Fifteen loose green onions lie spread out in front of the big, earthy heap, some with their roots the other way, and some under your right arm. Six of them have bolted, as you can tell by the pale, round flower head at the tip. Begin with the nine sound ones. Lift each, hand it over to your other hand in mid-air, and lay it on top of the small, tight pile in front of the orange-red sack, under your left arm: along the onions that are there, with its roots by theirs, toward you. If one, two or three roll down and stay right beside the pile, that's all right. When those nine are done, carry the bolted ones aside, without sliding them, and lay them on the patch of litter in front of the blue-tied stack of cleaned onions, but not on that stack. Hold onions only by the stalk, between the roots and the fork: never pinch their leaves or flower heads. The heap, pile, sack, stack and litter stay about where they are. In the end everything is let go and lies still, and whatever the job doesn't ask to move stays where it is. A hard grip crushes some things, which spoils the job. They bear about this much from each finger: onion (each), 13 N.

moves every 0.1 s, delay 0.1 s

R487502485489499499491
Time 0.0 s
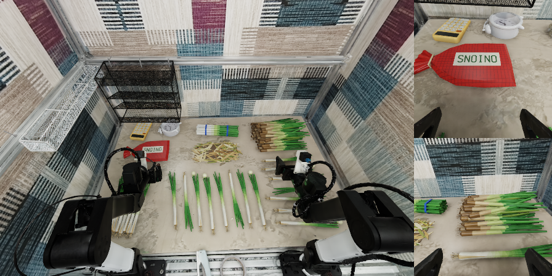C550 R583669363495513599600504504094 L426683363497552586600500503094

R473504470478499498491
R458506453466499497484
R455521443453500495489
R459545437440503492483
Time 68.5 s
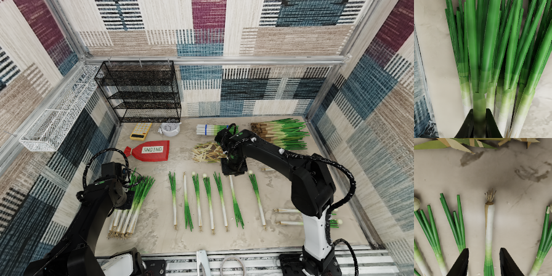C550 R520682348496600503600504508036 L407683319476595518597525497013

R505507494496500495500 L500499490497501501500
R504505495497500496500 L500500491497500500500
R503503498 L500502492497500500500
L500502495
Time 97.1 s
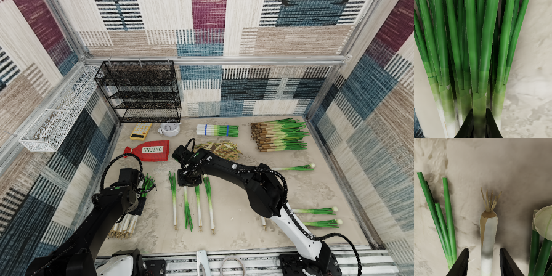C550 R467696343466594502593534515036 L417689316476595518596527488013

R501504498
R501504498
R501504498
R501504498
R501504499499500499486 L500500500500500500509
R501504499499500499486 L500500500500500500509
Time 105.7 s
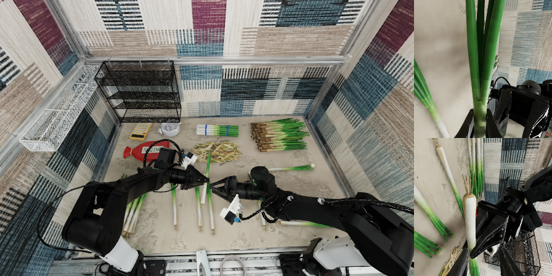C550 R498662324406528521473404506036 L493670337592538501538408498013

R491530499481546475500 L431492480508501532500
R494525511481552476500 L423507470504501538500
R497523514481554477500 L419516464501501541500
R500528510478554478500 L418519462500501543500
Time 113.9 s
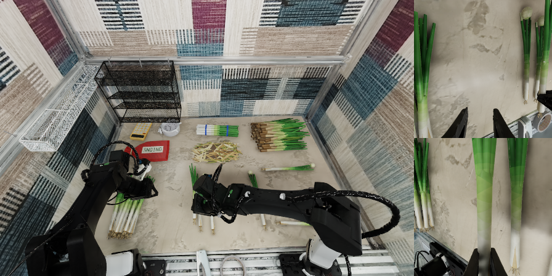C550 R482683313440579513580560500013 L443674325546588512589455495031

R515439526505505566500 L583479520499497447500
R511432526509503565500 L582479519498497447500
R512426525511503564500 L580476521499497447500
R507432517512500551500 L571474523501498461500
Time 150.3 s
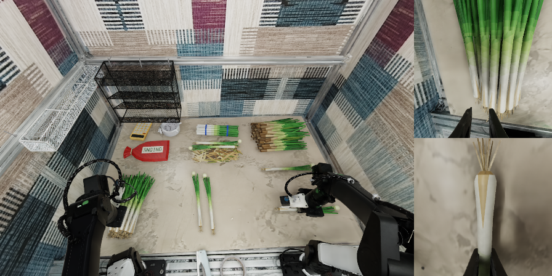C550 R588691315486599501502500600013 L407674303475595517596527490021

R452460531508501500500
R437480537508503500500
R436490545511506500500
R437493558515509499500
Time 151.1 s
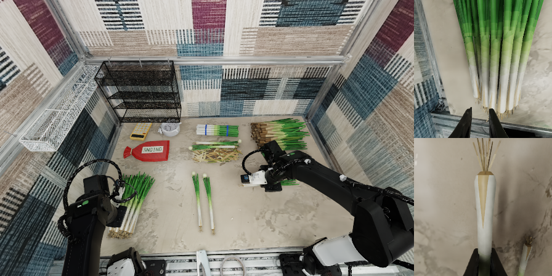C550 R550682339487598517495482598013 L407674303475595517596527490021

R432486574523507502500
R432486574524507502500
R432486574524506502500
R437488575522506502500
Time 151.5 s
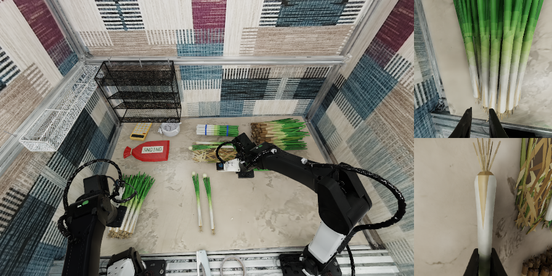C550 R527683357488594533496467594013 L407674303475595517596527490021

R440489576521505502500
R451491572517505502500
R459492566512505502500
R469492555509504501500
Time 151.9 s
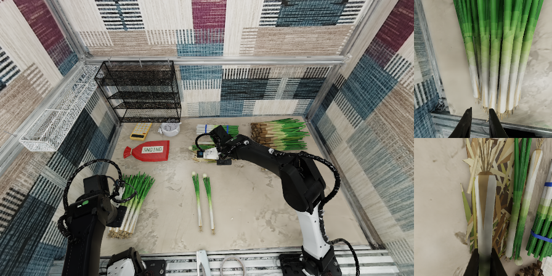C550 R508685378487588545498454589013 L407674303475595517596527490021

R476493544506503500500
R490499527503503499500
R499504515502503498500
R505510507502503498500
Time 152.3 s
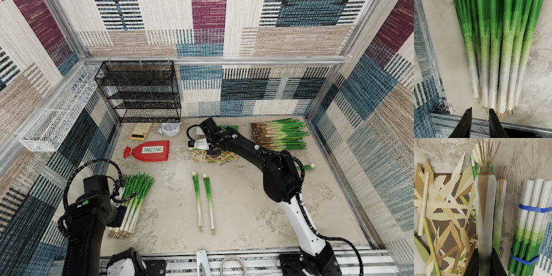C550 R499685390485586549500450587013 L407674303475595517596527490021

R505511507503502499500
R504515508503502499500
R502515510504502500500
R500510514506502501500
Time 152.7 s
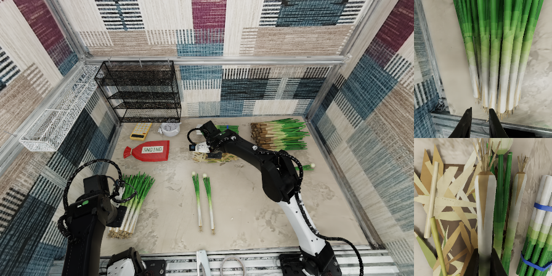C550 R500690388488588547499453588013 L407674303475595517596527490021

R500511514506502501500
R500508513505502501500
R500504513505502501500
R501499513505502501500
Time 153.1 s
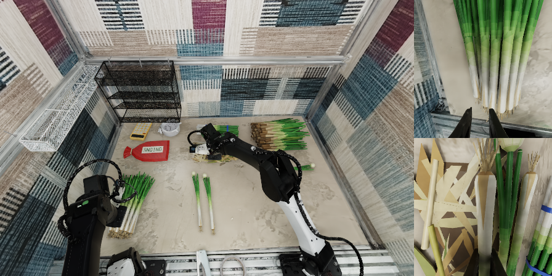C550 R500694388487587547499453588013 L407674303475595517596527490021

R501498513505502501500
R501498512505502500500
R502499512505502500500
R502499510504502500500
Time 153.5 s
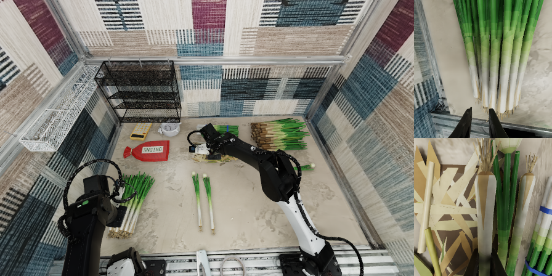C550 R500694389487587548499451587013 L407674303475595517596527490021

R502499508503502500500
R501499504
R500499503
hold
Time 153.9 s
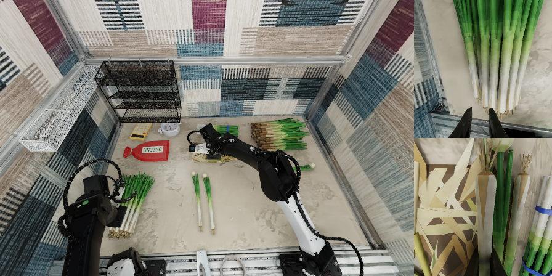C550 R500694391488585551500449586013 L407674303475595517596527490021

hold
R499497501
R499496501
R499496501
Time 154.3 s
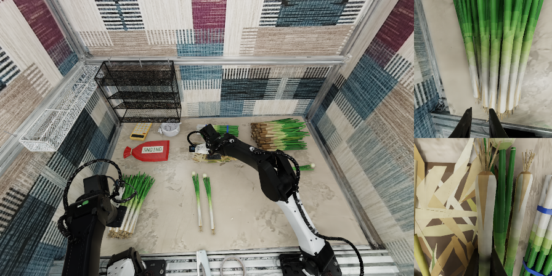C550 R500694391488585551500449586013 L407674303475595517596527490021

R499496501
R499497500
R500498500
hold
hold
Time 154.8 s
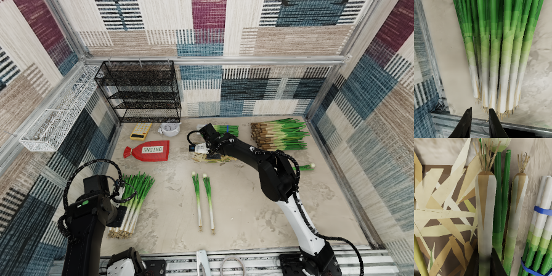C550 R499694391488585551500448586013 L407674303475595517596527490021

R500499499500500500509
R500499499500500500509
R500499499500500500506
hold
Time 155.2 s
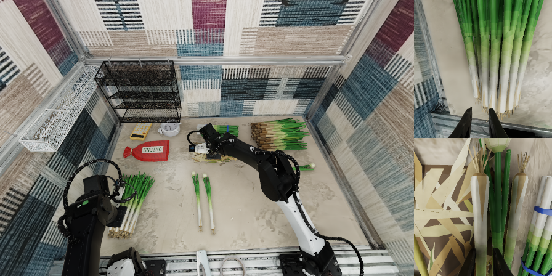C550 R499694391488585551500448586021 L407674303475595517596527490021

R501489496
R502479493
R504464484498505500500
R505449476496510501500
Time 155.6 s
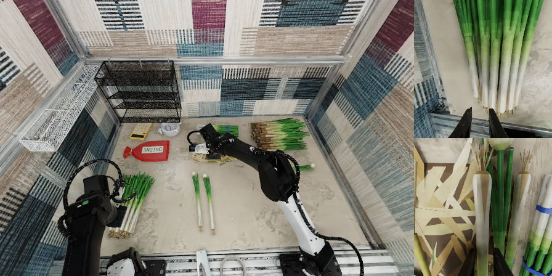C550 R500694390489586550501450586022 L407674303475595517596527490021

R503446457494522502515
R498450439491531504515
R499468422488538505508
R503484416485542505500
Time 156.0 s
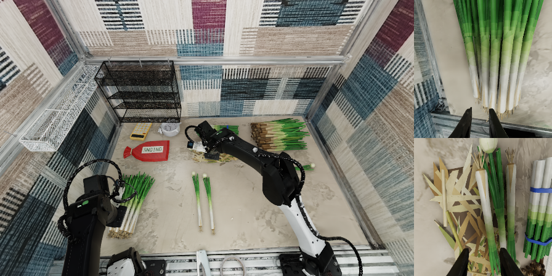C550 R499683380496589546520456587036 L407674303475595517596527490021

R510493416484545505500
R515496418484547506500
R515496417485548508500
R511494416487548510500
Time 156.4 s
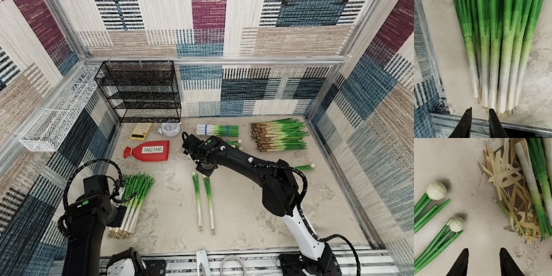C550 R497682355507595532555470578036 L407674303475595517596527490021

R507494418489547513500
R503497420491546514500
R502501429492543514500
R499503438495540515500
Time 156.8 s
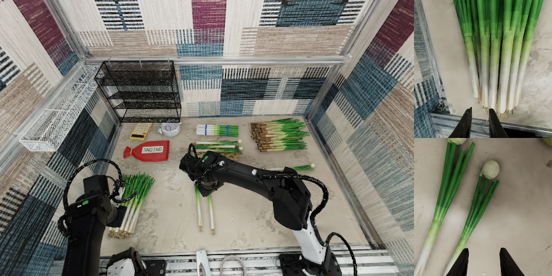C550 R499683331509598519585483549036 L407674303475595517596527490021

R497503450497535514500
R496501458498530513500
R495497475499521510500
R497495487500512507500
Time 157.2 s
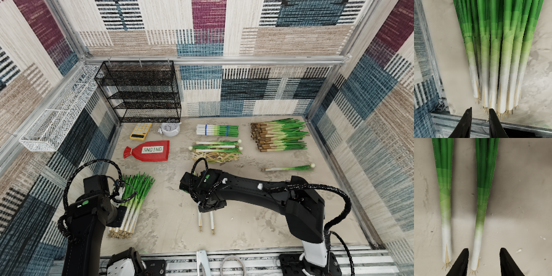C550 R498685315504599513598494520036 L407674303475595517596527490021

R499495495500506504500
R502495495500503502500
R504495495
R505495495
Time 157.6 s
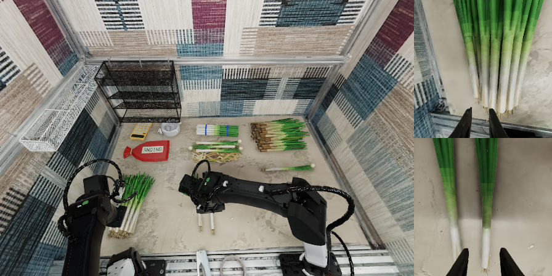C550 R496685314501599514599498511036 L407674303475595517596527490021

R505495495
R503496496
R502499497
R501501498
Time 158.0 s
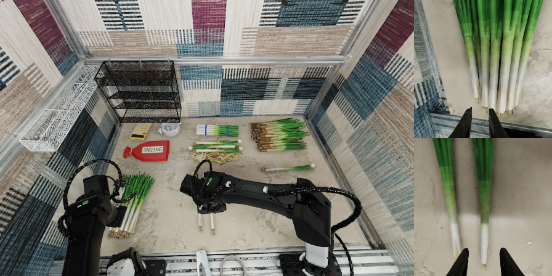C550 R497684313499599514599499511036 L407674303475595517596527490021

R501502499
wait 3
R501507501
R500513503
R499523506
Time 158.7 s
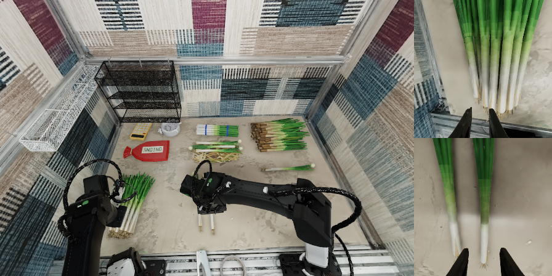C550 R497684313500599514599499511036 L407674303475595517596527490021

R497531509
R497535509
R497537508
R497531508
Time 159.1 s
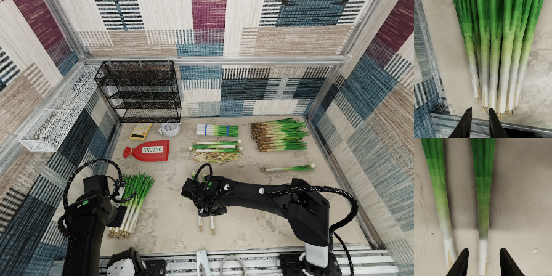C550 R498691312500599513599498511036 L407674303475595517596527490021

R496524508
R496517508
R498513507
R500512506
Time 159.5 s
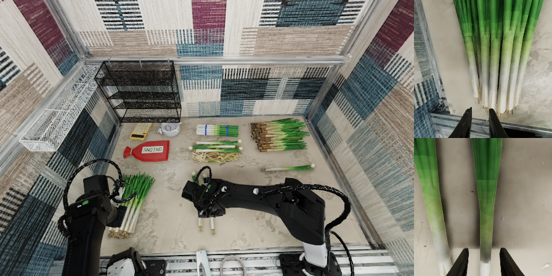C550 R497695313499599514599499512036 L407674303475595517596527490021

R501512505
R502511505
R502512505
R502510504
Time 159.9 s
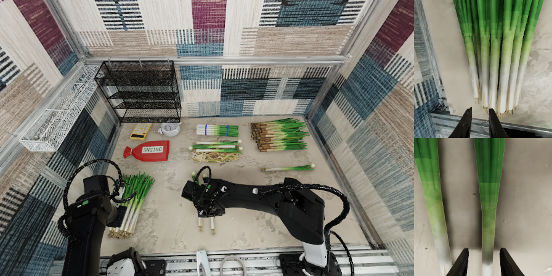C550 R497696314499599514599500512036 L407674303475595517596527490021

R500506502
hold
hold
hold
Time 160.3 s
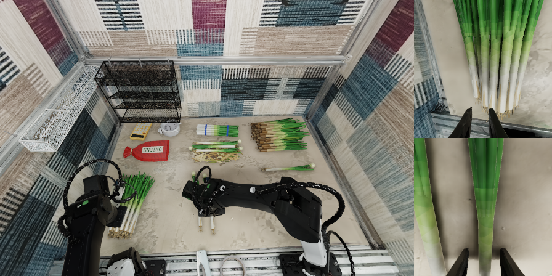C550 R497698314500599513599498511036 L407674303475595517596527490021

R499501500500501500486
R499501500500501500486
R500501500500501500481
R501501500500501499488
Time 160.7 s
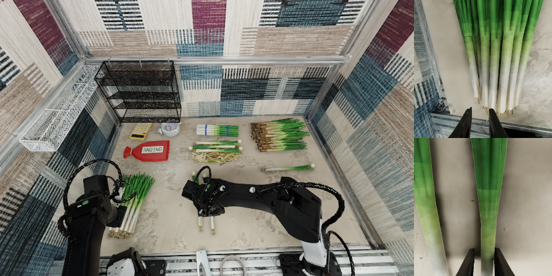C550 R496698315499599514599499512020 L407674303475595517596527490021

R502489499500501499494
R503476498
R504457504500496498500
R503439511501493499500
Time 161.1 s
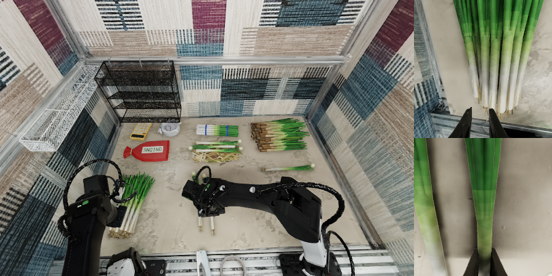C550 R497697314501599513599498512013 L407674303475595517596527490021

R505440531503478497500
R512449547504466494500
R519467559505456491500
R520483564506450488500
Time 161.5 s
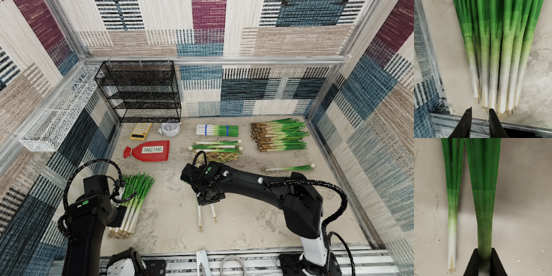C550 R497683325500599514596496529013 L407674303475595517596527490021

R518497563507446487500
R515501563508444487500
R511498565510443490500
R506493570513443494500
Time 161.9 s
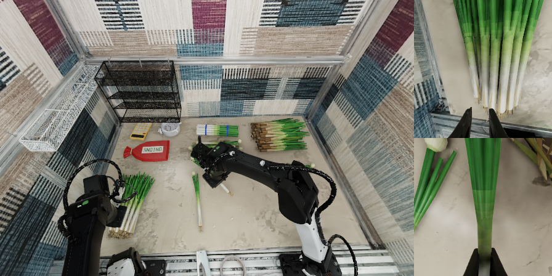C550 R506684344504598518571485568013 L407674303475595517596527490021

R502491574515443497500
R501491575516443498500
R498492572514451500500
R496491570512459501500
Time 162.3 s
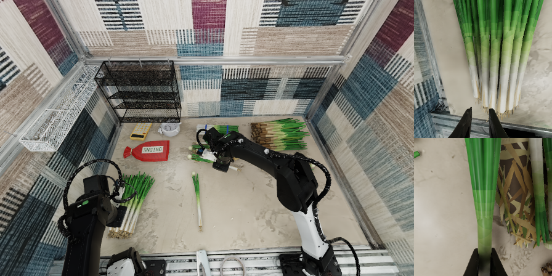C550 R512685366499596527529475592013 L407674303475595517596527490021

R492490559509471502500
R492490549507481503500
R492494528504488503500
R492499510501492503500
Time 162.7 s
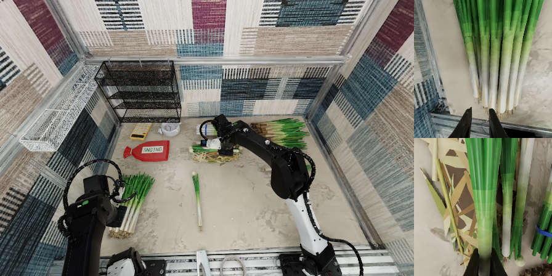C550 R514686386492594533507467594013 L407674303475595517596527490021

R492505500500494502500
R491508499500496503500
R492514499501497503500
R492517500501498503500
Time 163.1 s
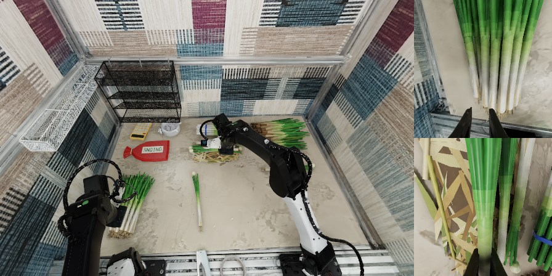C550 R515688387491594532503468595013 L407674303475595517596527490021

R491514502501498503500
R490508504502498504500
R490502504503498504500
R491500503502498504500
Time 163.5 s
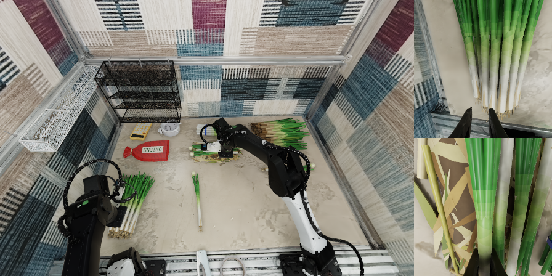C550 R515694386492595531502469595013 L407674303475595517596527490021

R492498503502498504500
R491496503502498504500
R492496502502498503500
R492496502502499503500
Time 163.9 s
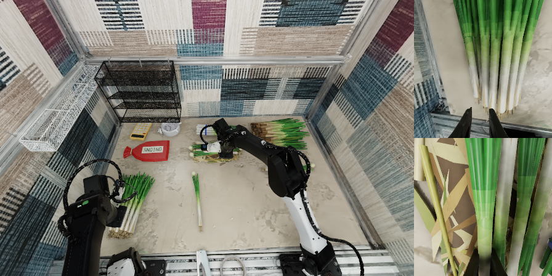C550 R514695386491594532502468595013 L407674303475595517596527490021

R493497501501499503500
R495497500
R496497499
R497498499
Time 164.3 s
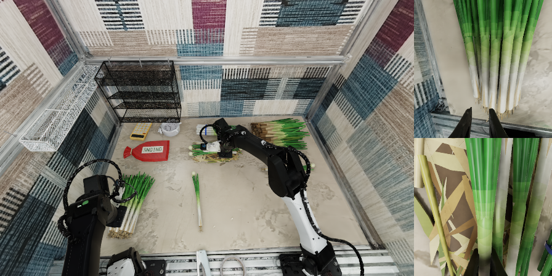C550 R513694387489594533502467595013 L407674303475595517596527490021

R498497499
R499497499
R499497500
R500497500
R500497500
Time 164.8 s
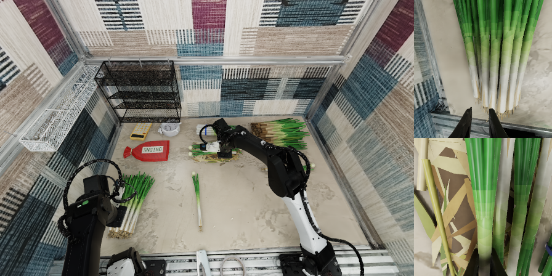C550 R513694387488594532502468595013 L407674303475595517596527490021

R500498500
R500497500
R500497500
R500498500
R500498500
R500498500501500500509
R500498500501500500509
R500498500501500500506
R501497501
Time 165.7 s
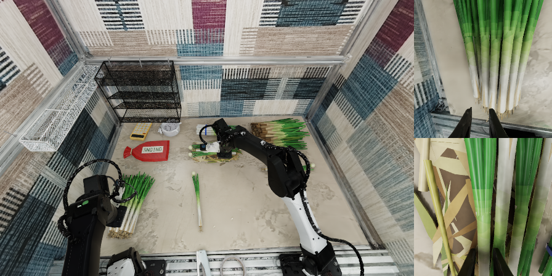C550 R512695386488594532502468595021 L407674303475595517596527490021

R502484500
R502472498
R513457492499500500500
R523444488497499500500
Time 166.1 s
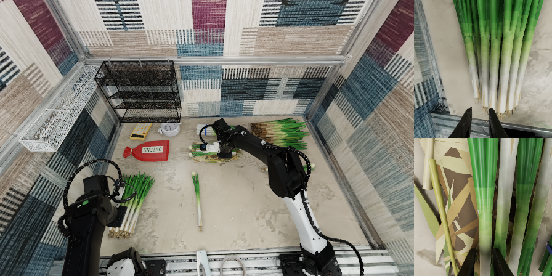C550 R513693385488594531501468595022 L407674303475595517596527490021

R548451483494499501515
R568466479492498501515
R588487476488499500507
R592502474485498498500
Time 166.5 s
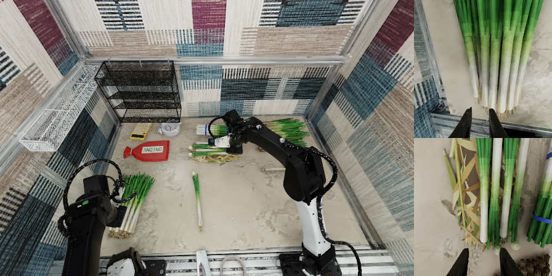C550 R526678380487595529501471596036 L407674303475595517596527490021

R585507473485495499500
R580506470485493500500
R577505469486493501500
R573505469486493502500
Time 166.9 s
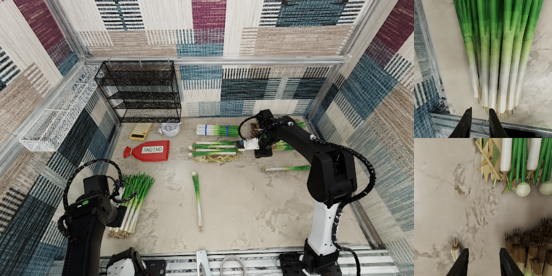C550 R556680374489598516502484599036 L407674303475595517596527490021

R566509470487493502500
R559512471487493501500
R546512473488493501500
R537509476490493502500
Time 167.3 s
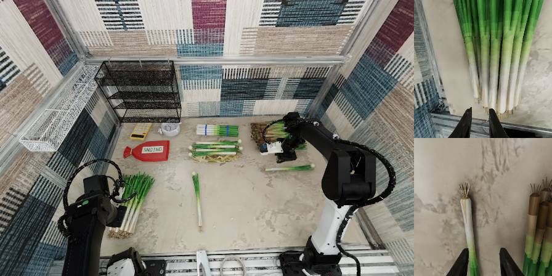C550 R579682368488599507501493600036 L407674303475595517596527490021

R520507480492494502500
R509506483492496502500
R501505486493497502500
R499504488494498502500
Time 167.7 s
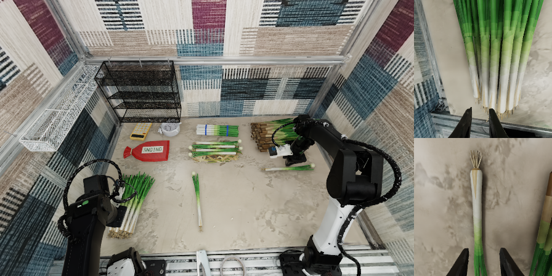C550 R587683366488599504497496600036 L407674303475595517596527490021

R499503489494499502500
R500504489494500502500
R500503490495500502500
R500503493496500501500
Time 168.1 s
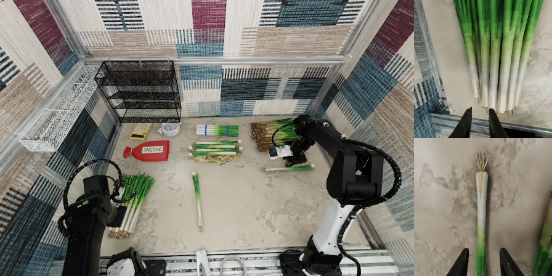C550 R586683364487599501495498600036 L407674303475595517596527490021

R500503496497500501500
R500503498
R500503500
R501503501
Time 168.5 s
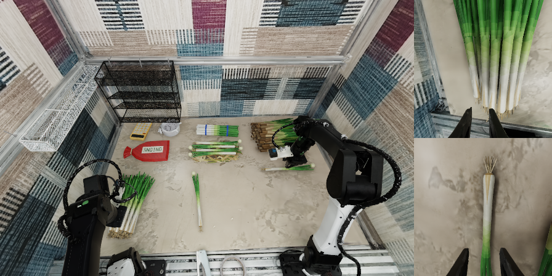C550 R586683363486599499495501600036 L407674303475595517596527490021

R501503501
R501502502
R501500502
R501500502
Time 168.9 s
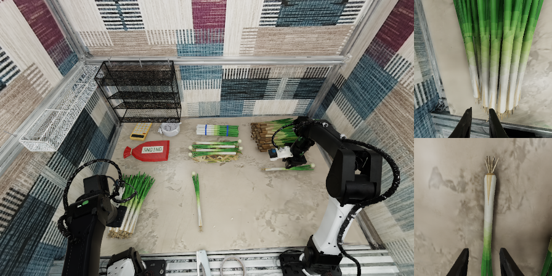C550 R586684362486599498495502600036 L407674303475595517596527490021

R501499502
R501499502
R500499502
R500499502
R500499502
R500499502
R500499502
R500505503
R499512504
R498522504501501500500
R497531503500502500500
R497534499
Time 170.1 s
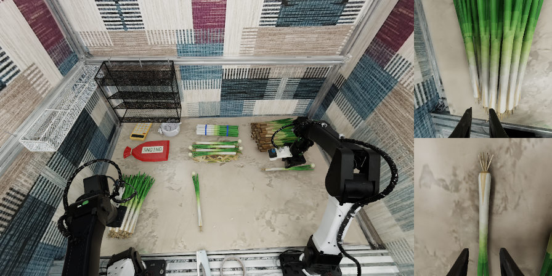C550 R586687364486599499495500600036 L407674303475595517596527490021

R497533499
R498525499
R498519500
R498512499
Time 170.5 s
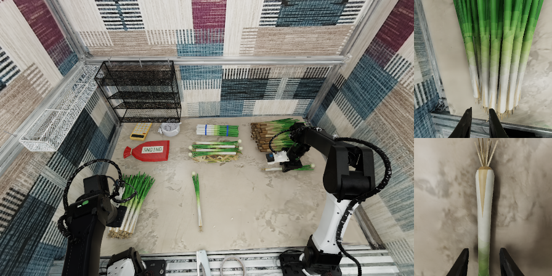C550 R586695364486599498496501600036 L407674303475595517596527490021

R498509498
R498507496
R498507494
R498507493
